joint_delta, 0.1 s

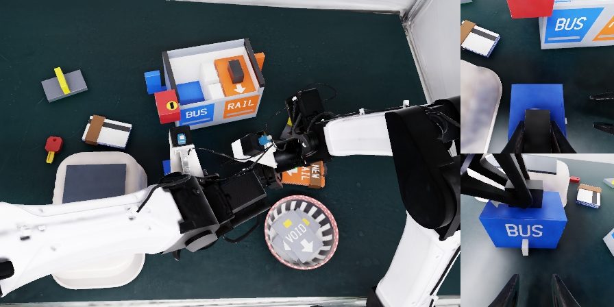R joints 14 114 52 -13 -64 -77, 286 -73 36, -12 90 -42, 99 16 5, 33. L joints -66 106 68 -40 -42 -71, 253 16 81, 67 12 -73, 17 -98 -1, 22. Camera 1 2 714, 43 -10 -90, -5 -99 9

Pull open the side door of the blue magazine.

R506512492496483501499 L500503506496496500478
